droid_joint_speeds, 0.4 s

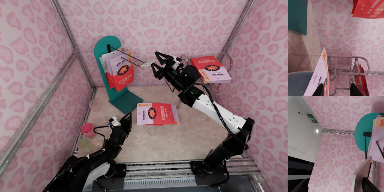R joints 41 92 95 18 -3 91, 379 24 544, 68 64 35, 25 24 -94, 69. L joints -31 57 5 48 -13 -91, 290 176 174, 95 -30 -7, 7 -1 100, 35. Camera -145 95 870, 66 -2 -75, -3 -100 0

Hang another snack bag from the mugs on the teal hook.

[0.00, 0.00, 0.00, 0.00, 0.00, 0.00, 0.27, -0.08, 0.41, -0.09, 0.48, -0.08, 0.00, 0.49]
